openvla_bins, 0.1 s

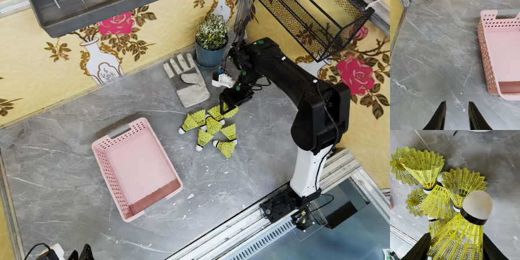R 123 -78 731, -29 58 77, 71 -41 57, 60. L -287 310 503, -36 -39 85, 88 -45 17, 29. Camera 754, 1 -34 -94

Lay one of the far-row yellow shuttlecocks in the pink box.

128 128 129 128 128 128 155 128 128 128 128 128 128 82
